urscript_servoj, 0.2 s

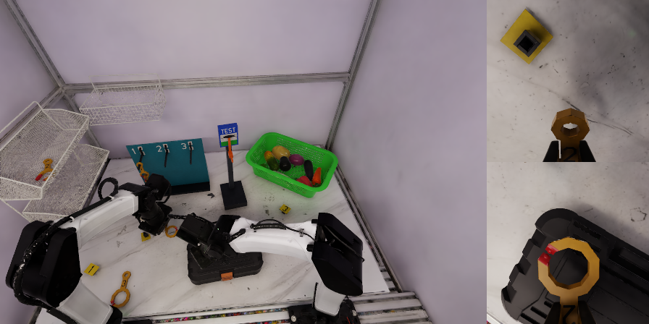R joints 64 95 70 -42 9 27, 182 34 108, 29 27 -92, 59 -81 -5, 12. L joints -21 95 66 -53 -3 -84, 302 200 70, 13 0 -99, 88 -45 12, 12. Camera -126 -65 822, 69 -5 -72, -8 -100 -1
servoj([1.1205, 1.6626, 1.2266, -0.7410, 0.1530, 0.4788]) # right
rq_move(221) # right
servoj([-0.3602, 1.6510, 1.1474, -0.9318, -0.0518, -1.4661]) # left
rq_move(221) # left

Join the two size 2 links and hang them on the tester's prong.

rq_move(255) # right
servoj([-0.4198, 1.5109, 1.0888, -0.8886, -0.1220, -1.2892]) # left
rq_move(255) # left
